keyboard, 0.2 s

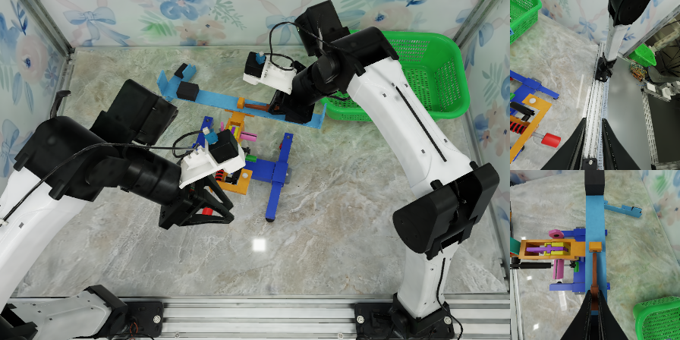R 34 606 394, -54 83 13, 25 1 97, 9. L -51 516 153, 76 62 -21, 10 -43 -90, 23. Camera 844, -1 92 39, 100 1 0

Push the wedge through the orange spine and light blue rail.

R> a1 x9
